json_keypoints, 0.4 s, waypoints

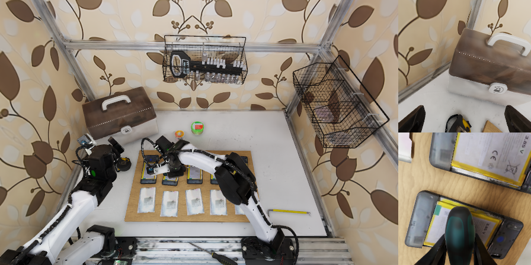R 309 86 41, 15 20 -97, 95 26 20, 31. L 323 352 223, 83 47 -30, 55 -80 25, 92. Camera -123 -33 894, 61 0 -79, 0 -100 1
{"right": {"points": [290.5, 62.0, 157.3, 284.8, 79.3, 36.0, 332.6, 92.2, 46.1]}, "left": {"points": [223.8, 295.2, 259.2, 353.6, 307.5, 236.8, 292.5, 396.6, 209.0]}}

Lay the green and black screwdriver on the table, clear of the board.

{"right": {"points": [297.0, 55.5, 192.6, 292.2, 71.6, 71.7, 334.5, 83.1, 79.8]}, "left": {"points": [208.9, 276.3, 240.3, 336.0, 283.1, 204.0, 275.0, 373.0, 178.6]}}
